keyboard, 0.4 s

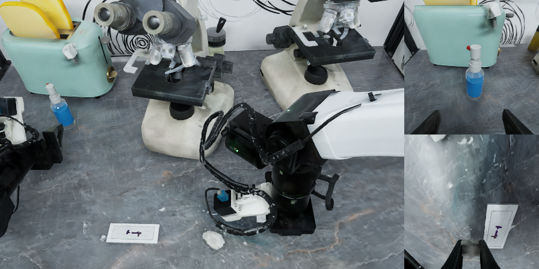R 133 515 244, 8 100 -2, 7 2 100, 23. L -341 477 440, 4 23 97, 100 -1 -3, 72. Camera 553, -1 75 66, 100 2 0

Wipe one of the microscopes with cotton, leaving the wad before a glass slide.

R> f12 s3 x7 L> x1
